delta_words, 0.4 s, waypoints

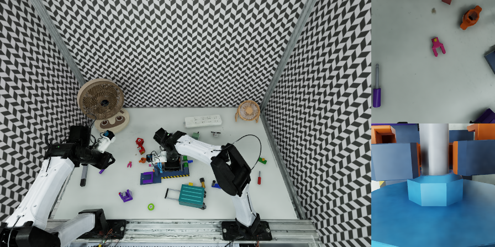R -86 793 395, -19 98 10, -9 -12 99, 72. L -348 685 363, 17 91 39, 91 1 -42, 40. Camera 871, -1 77 64, 100 1 0

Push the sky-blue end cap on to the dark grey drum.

R down 8 near 2 tipright 2 close 14 L right 0 close 1
